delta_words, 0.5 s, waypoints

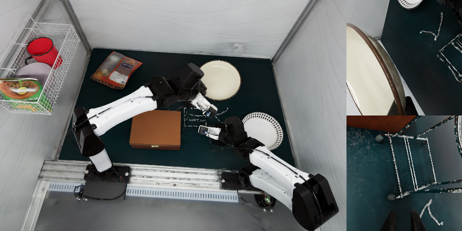R 189 850 373, -42 68 61, 24 -56 79, 19. L 122 635 433, 61 66 44, -55 75 -37, 7. Camera 927, 1 89 46, 100 -1 0

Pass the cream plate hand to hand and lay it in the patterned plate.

R right 80 up 56 near 34 tipnear 22 cw 29 tipleft 25 open 5 L tipaway 0 close 7
